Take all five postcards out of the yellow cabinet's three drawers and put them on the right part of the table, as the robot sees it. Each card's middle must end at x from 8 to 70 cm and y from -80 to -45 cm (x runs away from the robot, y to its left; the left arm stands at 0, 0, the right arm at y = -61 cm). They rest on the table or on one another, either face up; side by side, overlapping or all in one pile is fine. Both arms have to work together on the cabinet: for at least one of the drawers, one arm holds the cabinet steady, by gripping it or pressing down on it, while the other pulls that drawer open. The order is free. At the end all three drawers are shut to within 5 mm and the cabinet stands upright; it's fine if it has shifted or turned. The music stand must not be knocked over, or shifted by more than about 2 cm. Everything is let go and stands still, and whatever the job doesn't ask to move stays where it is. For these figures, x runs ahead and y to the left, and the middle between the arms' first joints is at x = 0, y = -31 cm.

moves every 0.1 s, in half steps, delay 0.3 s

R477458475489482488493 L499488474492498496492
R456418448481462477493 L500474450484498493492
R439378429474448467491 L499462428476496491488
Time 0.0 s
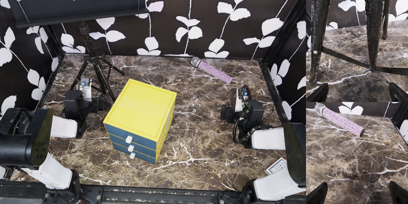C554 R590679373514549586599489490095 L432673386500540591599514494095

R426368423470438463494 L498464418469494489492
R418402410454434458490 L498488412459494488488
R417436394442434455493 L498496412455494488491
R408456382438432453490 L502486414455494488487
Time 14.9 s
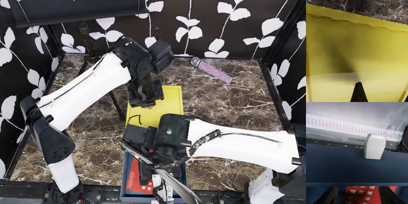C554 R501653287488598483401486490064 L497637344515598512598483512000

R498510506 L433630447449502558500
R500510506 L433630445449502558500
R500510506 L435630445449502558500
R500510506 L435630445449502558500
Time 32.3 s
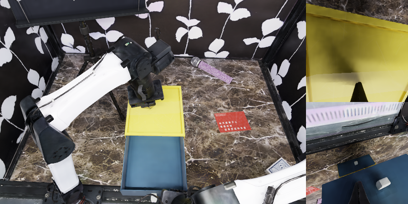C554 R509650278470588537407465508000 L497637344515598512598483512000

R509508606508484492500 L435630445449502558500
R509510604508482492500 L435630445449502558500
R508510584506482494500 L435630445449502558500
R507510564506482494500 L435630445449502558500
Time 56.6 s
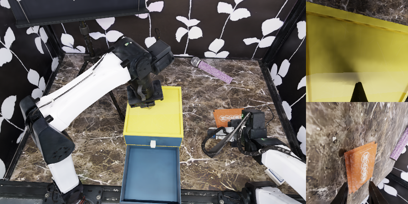C554 R579681348501575566497434575033 L497637344514598512598484511000

L439630447449502556500
L439630447449502556500
R480446503498486494495 L439630447449502556500
R460394504495472488495 L439630447449502556500
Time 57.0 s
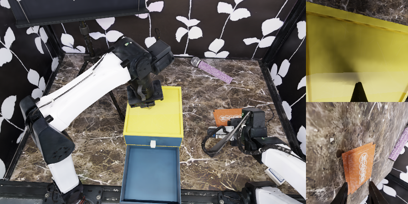C554 R578681348501574567497433574033 L497637344514598512598484511000

R444348507493458484492 L439630447449502556500
R438342493489452482494 L439630447449502556500
R439370473477450477491 L439630447449502556500
R436394459471450473494 L439630447449502556500
R423412440467446474492 L439630447449502556500
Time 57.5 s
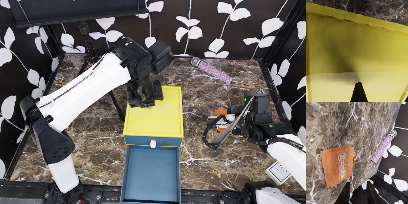C554 R572659354495571570484430570025 L497637344514598512598484511000

R412420424467446476494 L439630447449502556500
R399446397463448484500 L439630447449502556500
R394470381462454492500 L439630447449502556500
R394502365460462496500 L439630447449502556500
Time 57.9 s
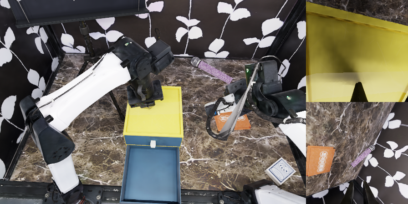C554 R562636354485573566462434565016 L497637344514598512598484511000

R393516361460468500500 L439630447449502556500
R393520363462474502500 L439630447449502556500
R396514371466478504500 L439630447449502556500
R404514368470480505500 L439630447449502556500
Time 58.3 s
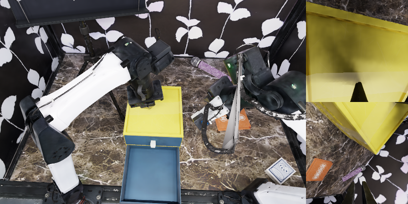C554 R538624337468581548439443555012 L497637344514598512598484511000

R413516364474480505500 L439630447449502556500
R443528355500482496500 L439630447449502556500
R465536349526486489500 L439630447449502556500
R493548352543494486495 L439630447449502556500
